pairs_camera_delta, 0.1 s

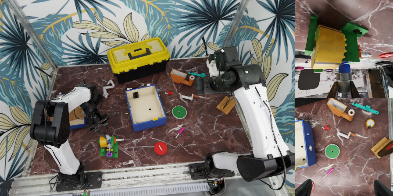R 252 -43 716, -4 7 100, 100 -6 5, 92. L -193 178 827, 44 85 30, 81 -52 28, 19. Camera 882, -1 -55 -84

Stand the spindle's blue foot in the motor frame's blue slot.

R: position x=+0 y=+0 z=+0 grip=-1 | L: position x=-1 y=+2 z=+1 rotation rx=-0.4 ry=+0.0 rz=+0.0 grip=-19
